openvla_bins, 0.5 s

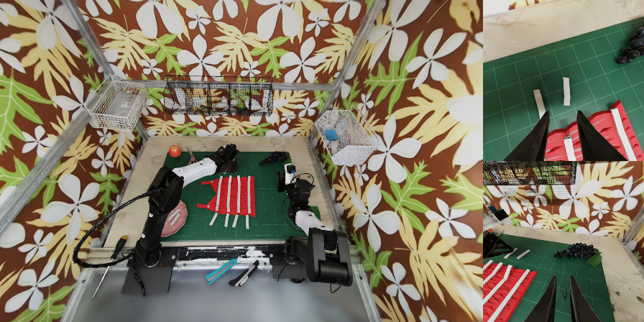R 198 61 864, -26 -63 73, 97 -19 18, 20. L -56 28 986, 18 6 98, 95 25 -19, 37. Camera 880, 2 -60 -80

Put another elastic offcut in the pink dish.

128 128 128 128 128 128 52 137 131 150 130 127 126 96
